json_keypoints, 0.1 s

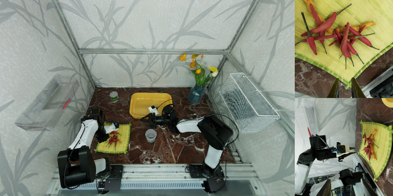R 259 86 170, 0 99 -14, -2 -14 -99, 44. L 179 336 88, 0 1 -100, -82 -57 0, 18. Camera -128 59 868, 64 -1 -76, 0 -100 0
{"right": {"points": [259.2, -33.1, 186.3, 259.5, 90.2, 201.4, 258.3, 81.4, 138.2]}, "left": {"points": [179.0, 335.0, 207.8, 163.2, 325.0, 87.8, 194.5, 346.9, 87.9]}}

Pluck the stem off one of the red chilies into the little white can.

{"right": {"points": [258.9, -33.2, 186.1, 259.4, 90.1, 201.1, 258.1, 81.3, 138.1]}, "left": {"points": [176.8, 335.4, 203.4, 160.3, 325.5, 83.3, 192.7, 347.3, 83.4]}}
